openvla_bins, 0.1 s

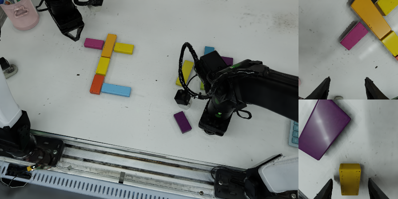R 174 64 744, 1 43 90, 42 -82 39, 54. L -230 -203 797, -1 44 90, 54 76 -37, 54. Camera 720, 0 -43 -90

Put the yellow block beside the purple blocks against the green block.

128 128 128 128 128 128 152 128 128 128 128 128 128 151
